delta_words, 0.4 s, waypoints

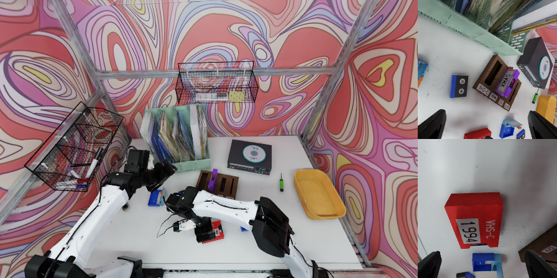R -31 763 260, 22 97 7, -18 -3 98, 89. L -195 637 419, 37 75 55, 74 -60 32, 89. Camera 843, -2 71 70, 100 3 0

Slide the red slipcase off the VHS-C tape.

R right 5 down 6 near 6 tipnear 2 ccw 1 tipright 2 open 1 L right 0 tipaway 0 open 1
